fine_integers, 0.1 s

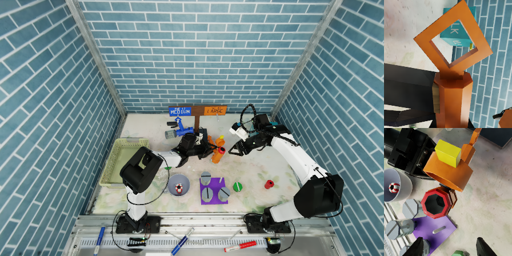R 296 -151 210, 15 62 -77, 67 -63 -38, 55. L 348 -69 139, 30 -91 -30, 9 -29 95, 23. Camera -128 61 883, 64 -1 -77, 0 -100 1
29609,-15134,20990,-23694,-8603,-5023,5495,34790,-6923,13872,18620,2966,2168,2289

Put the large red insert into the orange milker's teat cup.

29691,-15062,21598,-23645,-8667,-5220,5570,34149,-6620,11553,19114,2784,1420,0
